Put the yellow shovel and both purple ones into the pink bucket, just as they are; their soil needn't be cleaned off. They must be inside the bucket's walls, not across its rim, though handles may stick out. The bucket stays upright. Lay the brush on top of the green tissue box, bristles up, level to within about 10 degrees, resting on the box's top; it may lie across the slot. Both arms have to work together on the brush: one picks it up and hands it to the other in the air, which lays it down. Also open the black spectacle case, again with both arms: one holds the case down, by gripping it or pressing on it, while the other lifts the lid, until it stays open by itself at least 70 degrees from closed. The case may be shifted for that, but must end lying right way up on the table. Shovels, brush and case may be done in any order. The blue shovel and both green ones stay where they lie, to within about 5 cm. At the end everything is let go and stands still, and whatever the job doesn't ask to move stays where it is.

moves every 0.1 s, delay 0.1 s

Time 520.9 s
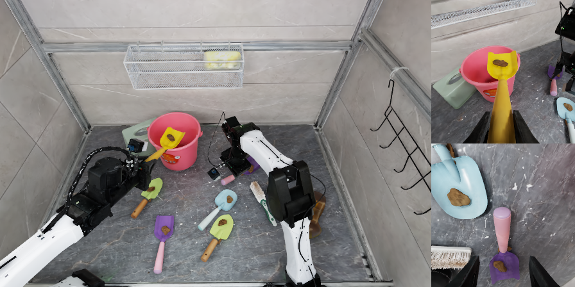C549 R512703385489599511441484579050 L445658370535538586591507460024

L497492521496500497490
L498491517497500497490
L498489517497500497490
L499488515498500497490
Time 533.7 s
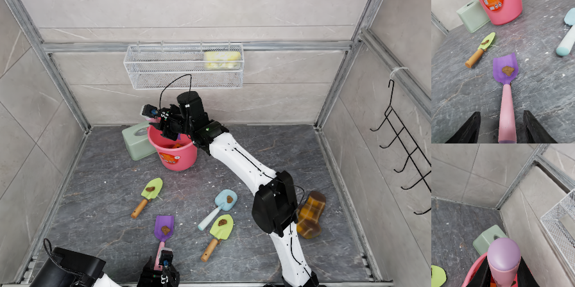C549 R444643396416527546527447580023 L453705305488545588594534495047

R503457501511501508490
R503466500508501506490
R503476498506500504490
R503485498503500502490
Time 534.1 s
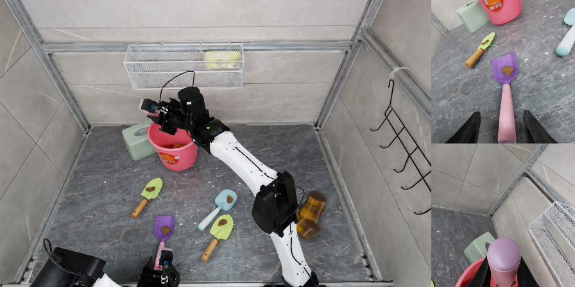C549 R443635397415518549531443576023 L453705305488545588594534495047

R503491498
R503493498
R503493497
R503495498
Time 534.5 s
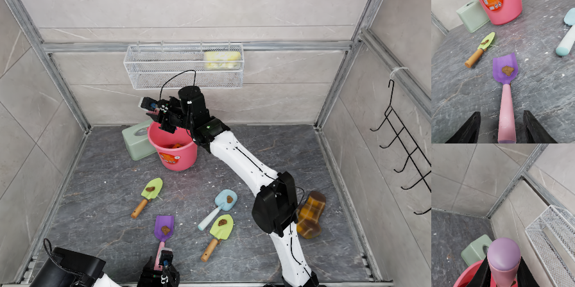C549 R443633397415517549531442575023 L453705305488545588594534495047

R502497498
hold
R501503500
R500504500
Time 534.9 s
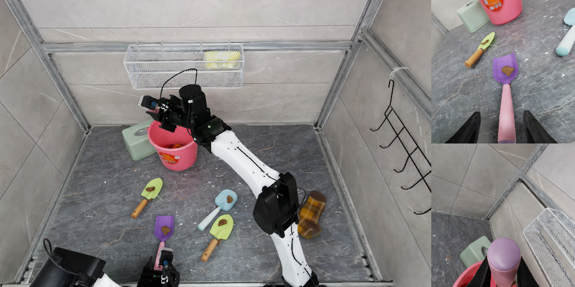C549 R444631397414516549532442575023 L453705305488545588594534495047

R500504500
R500503501
R500502501
hold
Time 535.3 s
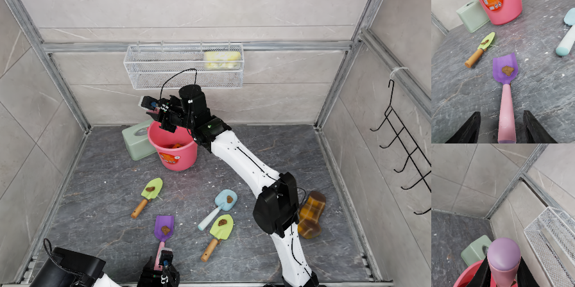C549 R444632397415517549531442575023 L453705305488545588594534495047

hold
hold
R502508502498501500490 L501505501499501499500
R503515503496501500490 L503511502499501497500
R507526506492501500490 L501519505
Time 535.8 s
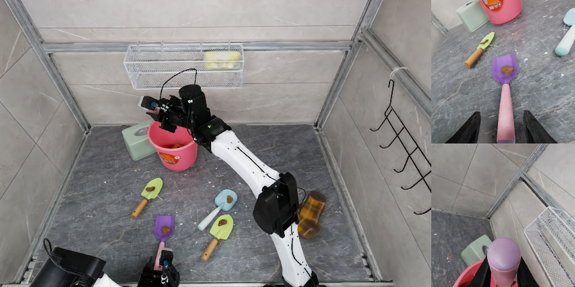C549 R444633397415518549531442575023 L454706305489546588595532495047

R509535507488502500490 L499524507
R512541511486503500490 L496527508
R513543513484503500490 L495527508
R509532509488502501490 L496520506
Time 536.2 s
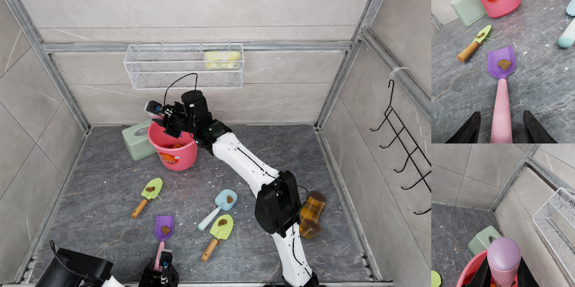C549 R448644400417526550533450580023 L452714307489547587595532495047

R505535510488501501490 L498515505501501501500
R502545511486501500490 L498512504
R499548511486500500490 L497510504
R498560516484501499490 L495508504502501502500
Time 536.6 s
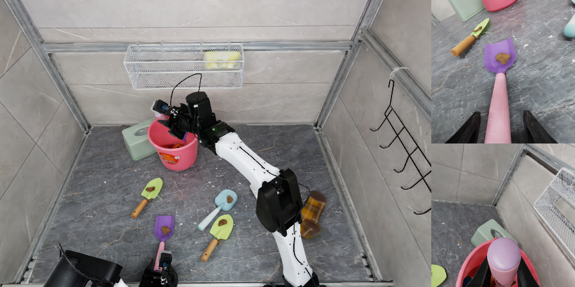C549 R450647402418528550536456583023 L451718307490548587595531494047

R496572519482501497490 L496506504502501502500
R495566515484500497490 L497504504502501503500
R495561514485500497490 L498502503502501502495
R495552513486500498490 L498501503502501502495
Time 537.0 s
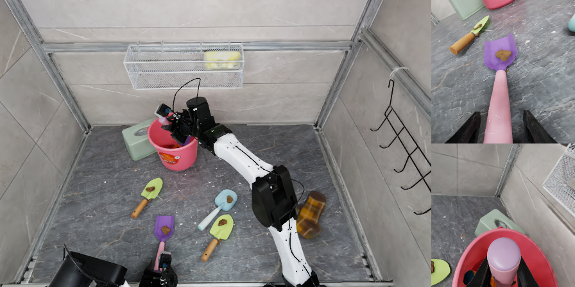C549 R450661406420536548537465586023 L451720307489547587595532494045

R494546512487500499490 L498501503502501502488
R495547512487500499490 L498501503502501502491
R496546508488500498490 L497500504502501503462
R497542506490500498490 L496498503502501503466
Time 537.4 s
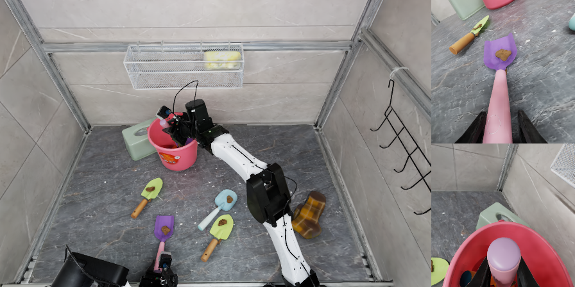C549 R449668410421539547538471588023 L450720307489547588594533494023

R498534503491499499490 L496492503502500504478
R498528502493499499490 L495486503502500505478
R498526502494499500490 L497475505502503509478
R498526502494499499490 L501465506501506512490
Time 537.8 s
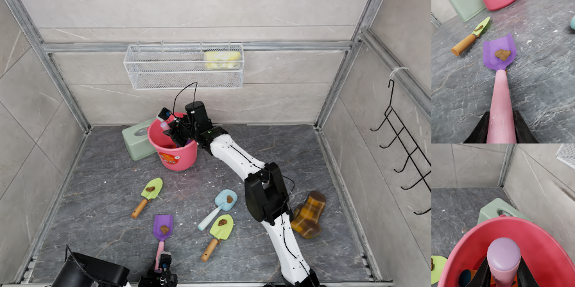C549 R449670410421541546538472588023 L449719307488546588593536494023

R497526502494499500515 L507456512500509512490
R497527502494499500515 L510451517500511512490
R498524502495499500513 L509452520500512513490
R499515501497500501500 L509452522501513513490
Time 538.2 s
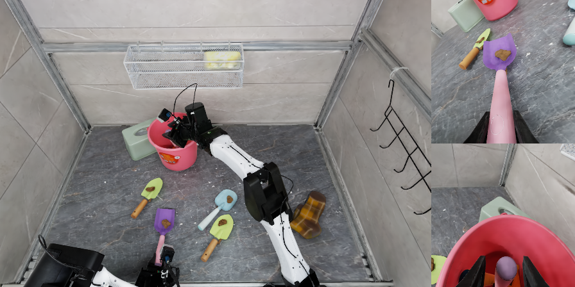C549 R449674411421542545537475589037 L451707311491548587590541487023

R500505500500500501500 L508452524502513513490
R500498499502500502500 L508451525503512512490
R500498498 L509462519504510509490
R503496496 L509461519504510508490
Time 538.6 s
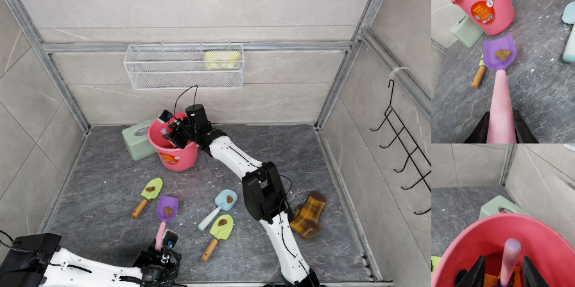C549 R448675411420540545538475589037 L452696318493548587584550479023

R505491495501501502500 L509460522505509508490
R507489493 L508452526505508506490
R507486493 L510458520506507502490
R515486490499502500500 L509458521506507503490
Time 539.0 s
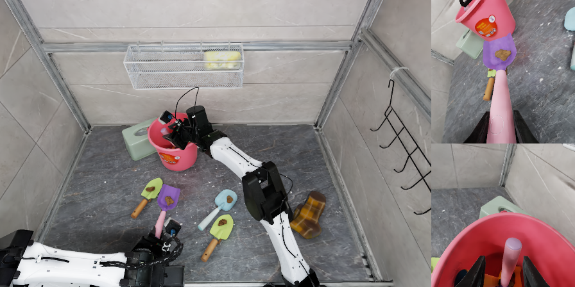C549 R449675411420539545538476589037 L452687324495547588578557474023

R523484487497504499500 L507457523506506505490
R530483484495505498500 L506450528506505504490
R537482482492507496500 L506446530506506503490
R543482480491509495500 L506447530506506504490
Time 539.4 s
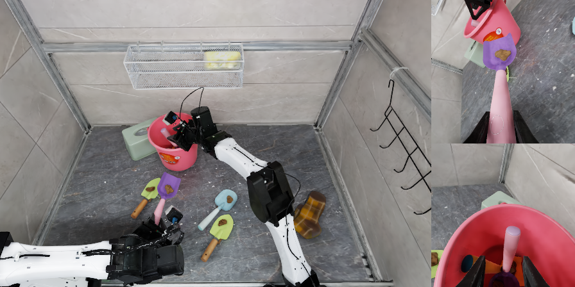C549 R456674408422542546541480589037 L451677331494546589570565471023

R547486479489510493500 L506449530505506504490
R550493478488511492500 L508451531504508505490
R550500478487511491504 L509452533503509504490
R550507476486512490500 L510451534503510503490
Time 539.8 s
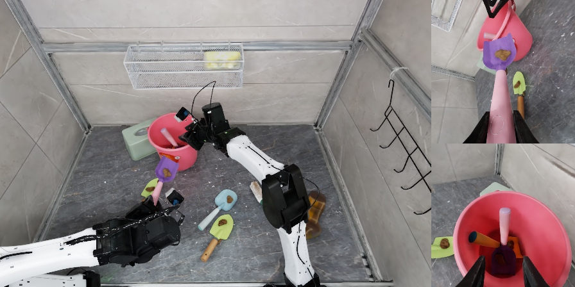C549 R469670404428550548548486587038 L449668340491544589560574470023

R549510476486512490505 L512452537504511502490
R549511475486511490500 L513453540504513502490
R549511475486511490500 L513455543505514502490
R537507480490508491500 L516462532505513499490
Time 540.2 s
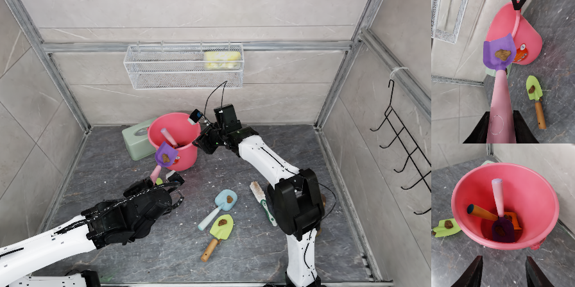C549 R483673400437562547556493583043 L447660352491546588550579464023

R536509479490508491500 L516465534506514499490
R537511477490509491500 L515466538506515500490
R543514474488510490500 L512463547507516500490
R537509479491508492500 L513462538509513497490
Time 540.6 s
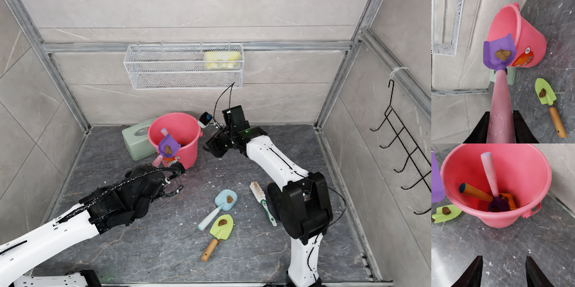C549 R492677396445570545561497579043 L446659362494549587538582456023

R537509479491509491500 L512464537510515497490
R538512476489509490500 L509466540510515497490
R543516473487510489500 L504467547510515498490
R548517473486511489505 L501468546511513497490
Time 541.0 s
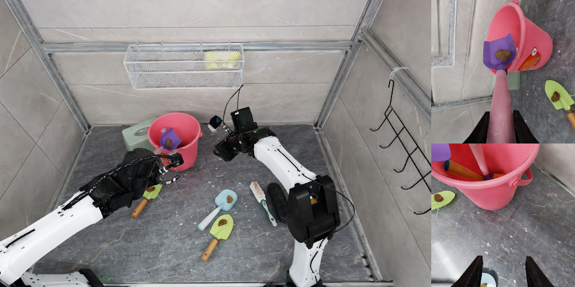C549 R502680393453577543568500574043 L443660373497552585529582451023

R549518471486511488505 L503468541512514497490
R545517471486510489500 L505467534512513496490
R544518470485510488500 L506465529513510495490
R544518470485510488500 L507463525513508494490
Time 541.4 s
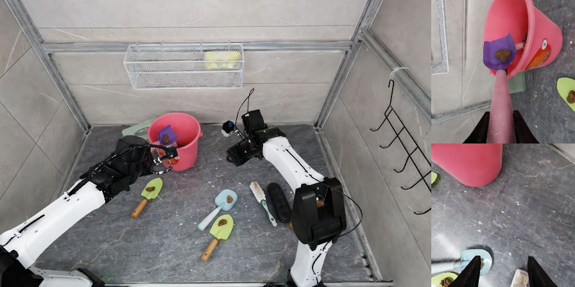C549 R515685389464586537575503566047 L438663381500555584521582446023

R541517471486509488500 L508462522514507493490
R542518469484510488500 L509461518514506492490
R543518468483511487500 L510460515514505491490
R538516470484509489500 L511460513514504491490
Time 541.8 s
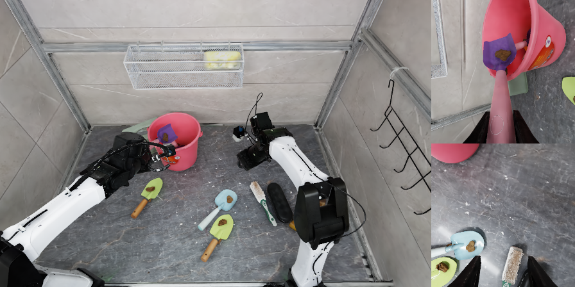C549 R526690385475592530582504557047 L438664383502555583519582445023

R539518470483510488500 L511460513514504491490
R538519470482510488500 L510460513514503492490
R533519472483508489500 L510460513514503492490
R530519475482508489500 L508463512513502492490
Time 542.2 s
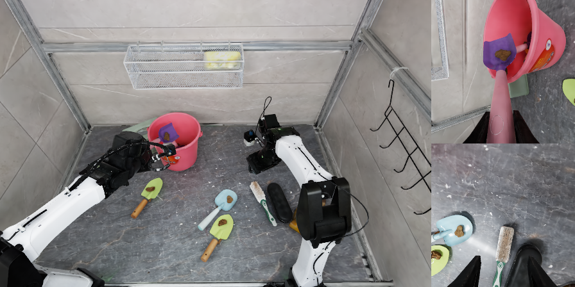C549 R536694381485597521588504548047 L439661384505553585519583447023

R527515477484507490500 L506471510511502494490
R524512479485506490500 L503481506508501496490
R522509480487505491500 L502487503505500497490
R518507482489504492500 L501492501503500498490
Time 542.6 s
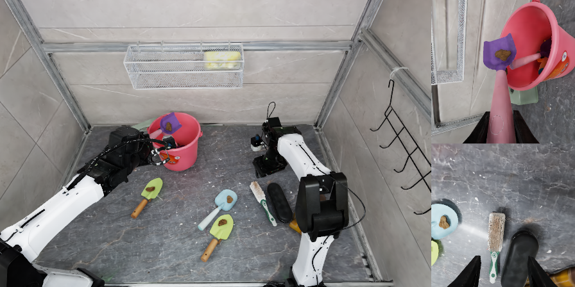C549 R542699378492599511591503541047 L440655387508546588522585453023

R516506483489504493500 L500495500
R515505483490503493500 L500496499
R515505484490503493500 L499497499
R512504484491502494500 L499498499
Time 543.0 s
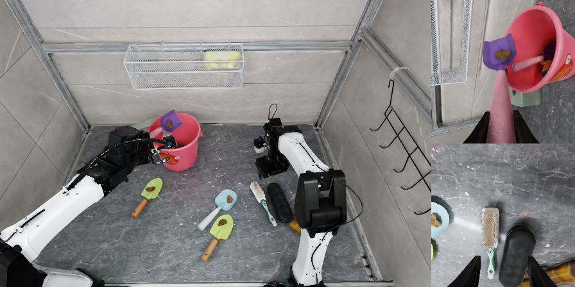C549 R545700378495600507593502537047 L441654387509545589523586454023

R511503485491502495500 L499498499
R511504485491502495500 L499498499
R510503485492501495500
R508502485493500495500
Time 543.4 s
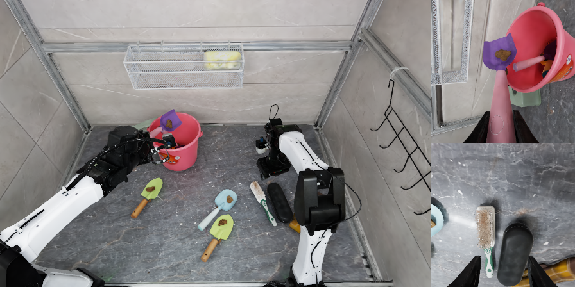C549 R546702378496600504594502535047 L441654387509544589523586455023

R507500485494500496500
R506500486494500496500 L500502499
R506500486494499496500 L500502499
R506500486494499496500 L500502499
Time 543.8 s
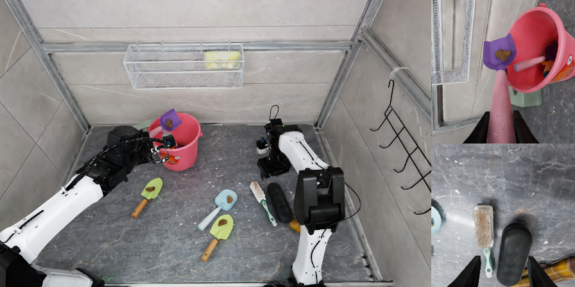C549 R547702377497600503594502535047 L441653387509544589524586455023

R505499487495499497500 L499502499
R503500490496499498500 L499502499
R502499494 L500502499
R501499497 L500503500
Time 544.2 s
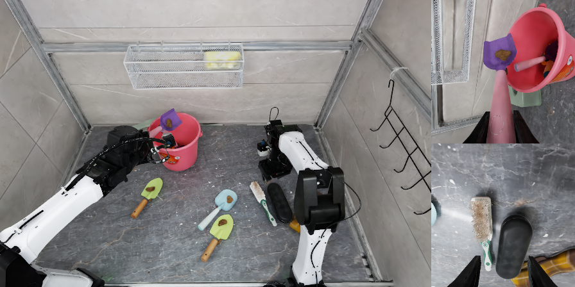C549 R548702374500600499594501535047 L441653387509544589524586455023

L500502500
L500502500
L500502500
hold
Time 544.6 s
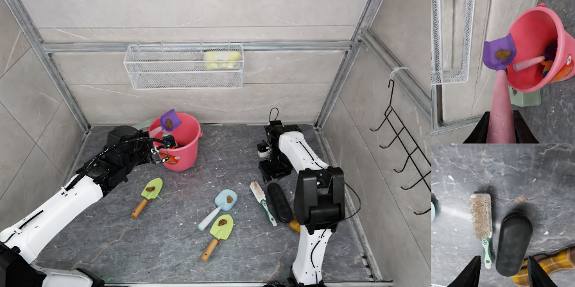C549 R548702374500600498594501535047 L441654387509545589524586455023

hold
R495501502501501499500 L501502502497500502490
R490503504502501499500 L503503503495501503490
R481506504503501499500 L507508509490502506490
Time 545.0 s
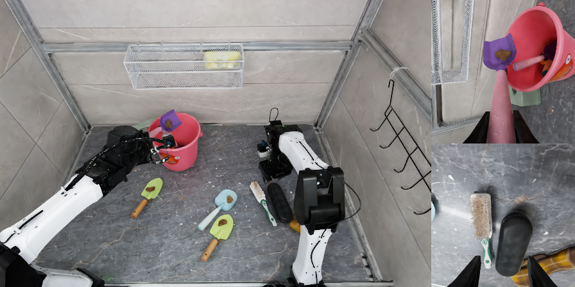C549 R548702374500600498594500535047 L440652387509545589523586454023

R472510504503501499500 L511518515486502508490
R468515502501501500500 L516534522480503512490
R470519499 L518546523475504514490
R480521498497503501500 L516551522473505516490
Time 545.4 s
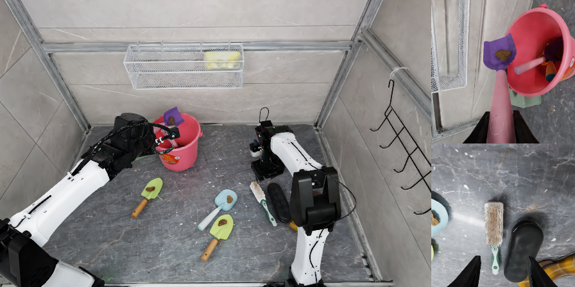C549 R540703375501600501593499537047 L444654394506556583518581444023

R486520498497503501500 L514553519472505516490
R491515498498503501500 L512554516472505515490
R493511498 L511555515473505515490
R494509497 L508554510476505513490
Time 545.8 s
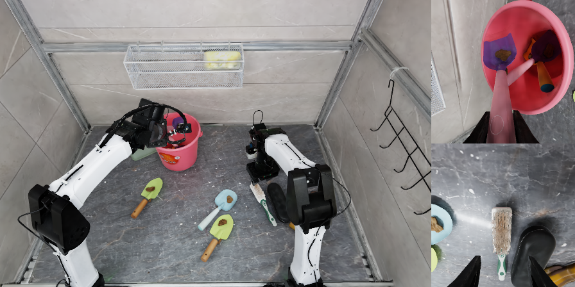C549 R538706375501600500594499535047 L450664404501572569508569428023

R495508497 L505552505479504512490
R495508497 L502543499483504509490
R495508497 L502535500487503507490
R495507497 L501527498490503505490
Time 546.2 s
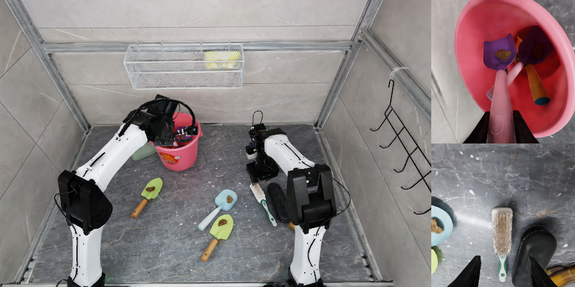C549 R538706374501600499594499534047 L451673407496581559502559419023

R496506498 L500522498492503504490
R498504499 L500520497493503503490
L500520497494502503490
L500520498494502503516
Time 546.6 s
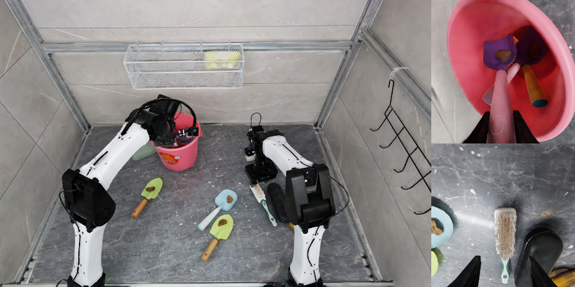C549 R537708374501600499594499534047 L452674407496582557501557418023

L500520499495502503516
L500515499497502502514
L499508499499501501500
L499496495503499498500
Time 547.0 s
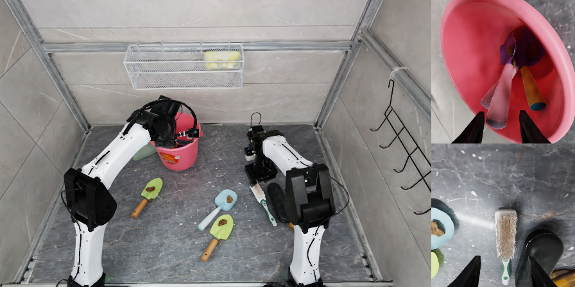C549 R536708374501600499594500534047 L452676407496583556499556417038

L500485492506497496500
L506473481507494491500
L513457474510491486500
L514457476510492486500
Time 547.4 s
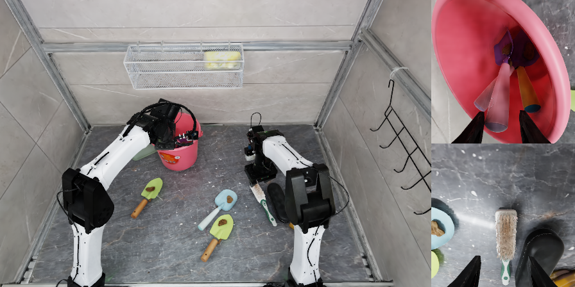C549 R536708374500600499594500534047 L452675405497582557505557418038

L522466472508491484500
L526479470505490483500
L528488467502489483500
L532490466502488482500
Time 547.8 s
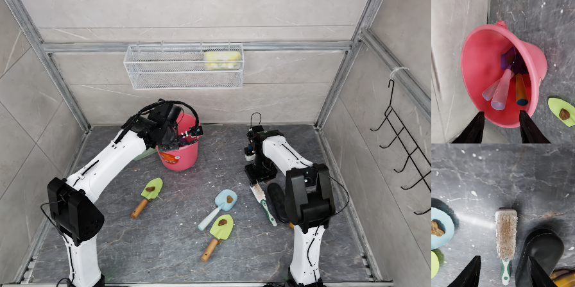C549 R536708374500600499594500534047 L460668396505579561518560422038

L532489466503487481500
L529489468503486481500
L528492470503485480505
L528495472503485480505
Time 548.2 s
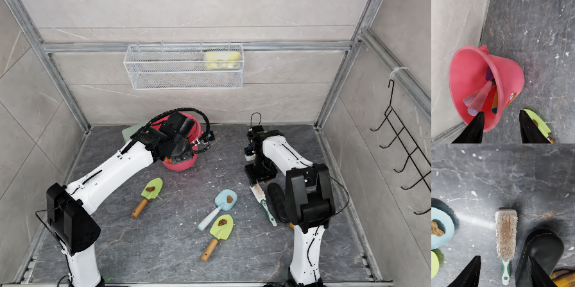C549 R536708374500600499594500534047 L472668386512578562534555424040

L527498473503485481500
L529500473503485481500
L529500474504485480500
L528501474504485480500
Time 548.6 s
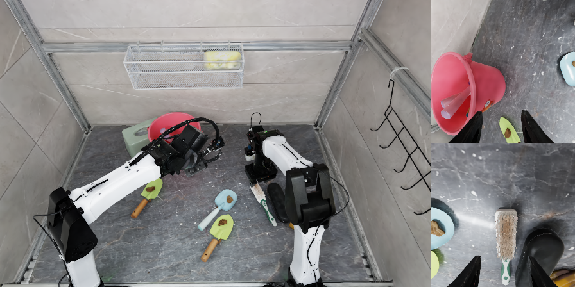C549 R536708374500600499594500534047 L483673376516576562550548428042

L527502475504485479500
L527502475504484479500
L527502476504484479500
L527503476503484478506
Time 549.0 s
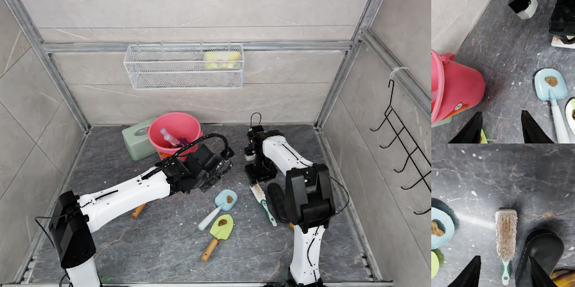C549 R536708374500600499594500534047 L493678367521574564564539434042

L526505476503484478506
L523508477503485479500
L523511476502485480500
L524513476502485480500
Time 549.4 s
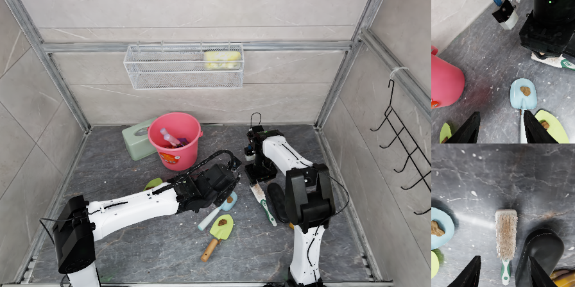C549 R536708374500600499594500534047 L502683358527569567576527441048

L521512479502486481500
L519517482501487484500
L514518485500488487500
L512517488500489489500
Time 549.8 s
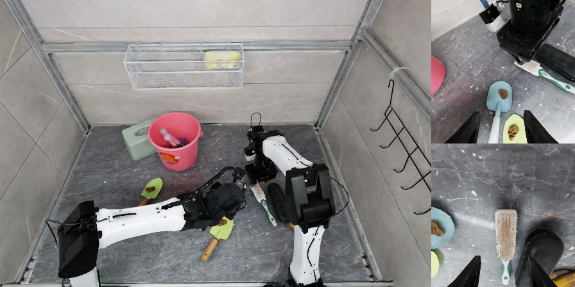C549 R536708374501600499594500534047 L510686351532565569585513449048

L508515489501490491500
L503510493501492494500
L502510495501493495500
L501510495501494496500
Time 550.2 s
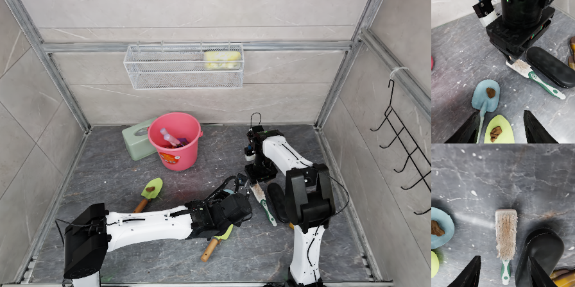C549 R536708374501600499594500534047 L514688348533563570588505453048

L502511494502495497500
L502512493501495498500
L501512494501495499500
L501512495501495499500
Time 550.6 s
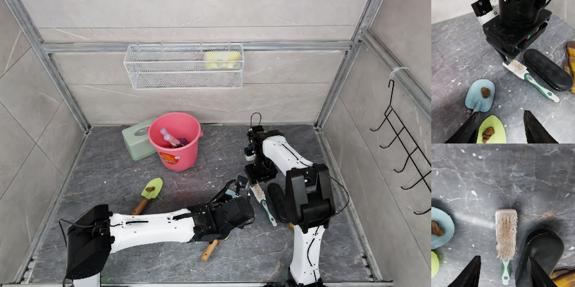C549 R536708374501600499594500534047 L516690346534562571590501456048

L501510495502496499500
L500506496502497499500
L499504497502497499500
L497505499502497500500
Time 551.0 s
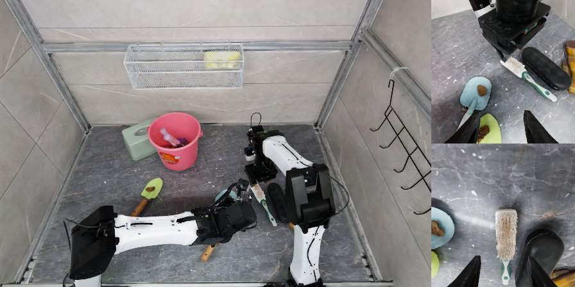C549 R536708374501600499594500534047 L517691345534561571590499457048

L496505499502497501500
L496505499502498501500
L496505499502498502500
L496506499502498502500
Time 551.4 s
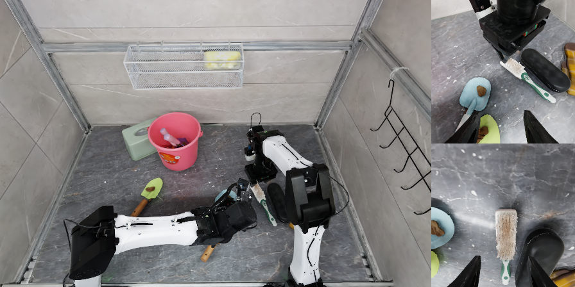C549 R536708374501600499594500534047 L517691345534561572591499458048

L497505499
L497504500
L498502500
hold
